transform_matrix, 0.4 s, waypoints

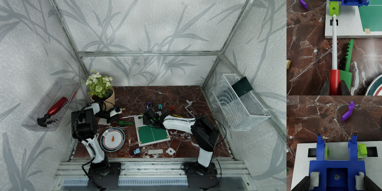R 334 12 83, 61 20 -77, 20 -98 -9, 78. L 340 252 69, 13 -73 -68, -98 -19 1, 15. Camera -125 54 902, 64 0 -77, 0 -100 -1
right matrix: 0.768 0.195 0.610 0.334 0.092 -0.976 0.196 0.012 0.633 -0.094 -0.768 0.083; gripper: 0.078
left matrix: 0.133 -0.982 0.135 0.340 -0.662 -0.189 -0.725 0.252 0.737 0.007 -0.675 0.069; gripper: 0.015

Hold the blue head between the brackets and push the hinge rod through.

right matrix: 0.784 0.201 0.587 0.330 0.077 -0.970 0.228 0.005 0.616 -0.134 -0.776 0.085; gripper: 0.037
left matrix: 0.134 -0.982 0.134 0.340 -0.662 -0.189 -0.725 0.252 0.737 0.008 -0.675 0.069; gripper: 0.000
